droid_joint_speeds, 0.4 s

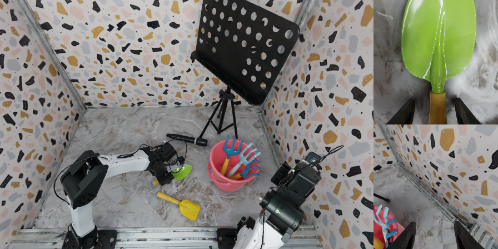R joints -43 31 57 -55 1 1, 142 -442 300, 63 -62 -48, -70 -71 0, 50. L joints -47 110 70 -36 3 15, 260 13 17, 12 -21 -97, -88 -48 0, 51. Camera -134 -67 881, 64 -2 -76, -1 -100 1

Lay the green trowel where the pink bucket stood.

[0.00, 0.00, 0.00, 0.00, 0.00, 0.00, 0.45, 0.01, 0.00, 0.00, 0.00, 0.00, 0.00, 0.89]
